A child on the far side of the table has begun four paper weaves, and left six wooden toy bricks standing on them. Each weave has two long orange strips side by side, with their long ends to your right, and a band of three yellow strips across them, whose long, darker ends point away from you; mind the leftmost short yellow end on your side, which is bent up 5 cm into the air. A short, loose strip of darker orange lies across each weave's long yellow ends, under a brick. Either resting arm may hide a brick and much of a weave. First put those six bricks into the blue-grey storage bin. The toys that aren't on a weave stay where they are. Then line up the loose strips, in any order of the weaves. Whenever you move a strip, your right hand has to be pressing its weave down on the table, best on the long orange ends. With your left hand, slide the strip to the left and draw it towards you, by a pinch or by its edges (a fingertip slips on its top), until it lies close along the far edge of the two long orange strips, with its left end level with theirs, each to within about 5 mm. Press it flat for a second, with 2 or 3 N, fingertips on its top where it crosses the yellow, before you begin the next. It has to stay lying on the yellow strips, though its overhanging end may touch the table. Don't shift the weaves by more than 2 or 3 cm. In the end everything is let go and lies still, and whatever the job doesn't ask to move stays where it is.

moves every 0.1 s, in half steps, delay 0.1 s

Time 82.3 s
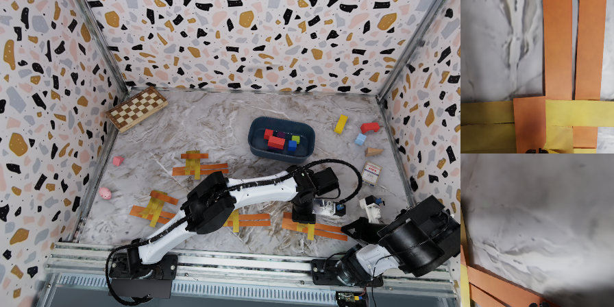C558 R586724313446576536577562485000 L556720322529596493481498402000

R505518496500494493500 L491534507502494501500
R505518496501494491500 L491528507503494499500
R502518497500492493500 L494520506501494498500
R502518497500492493500 L491524507503494499500
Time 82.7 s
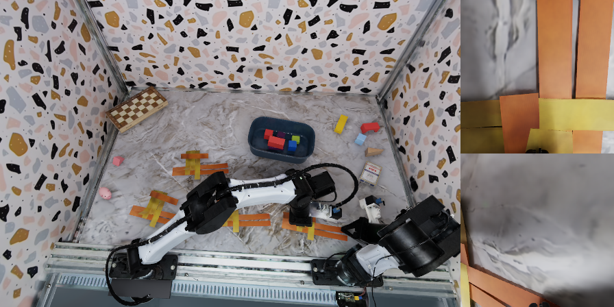C558 R586724313446576536577562485000 L555723321529595493481499402000

R505518496500494493500 L488530505502494501500
R505518496500494493500 L488528505501494503500
R505518496500494493500 L488528505501494503500
R505518496501494491500 L488528505500494504500
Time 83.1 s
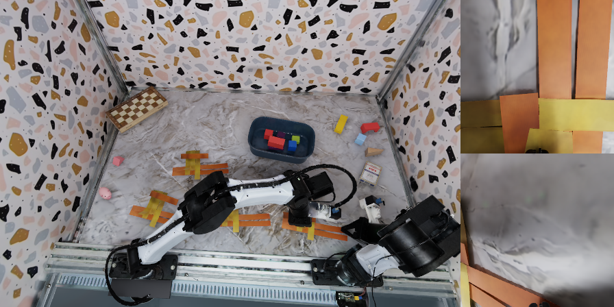C558 R586724313446576536577562485000 L555723321531595494481500402000

R505518496501494491500 L488528505500494504500
R503518495500494493500 L488530505499494506500
R503518495500492493500 L488530505499494506500
R502518497500492493500 L488528505499494506500
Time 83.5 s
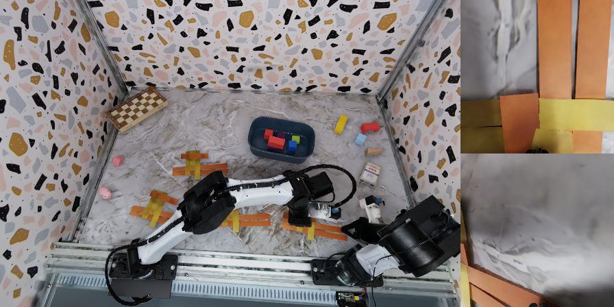C558 R586724313446576536577562485000 L555723321532595494482500402000

R502518497500492493500 L488528505499496506500
R505518496500494493500 L488528505500496507500
R505518496500494493500 L488528505500496507500
R505518496500494493500 L488526505500496507500
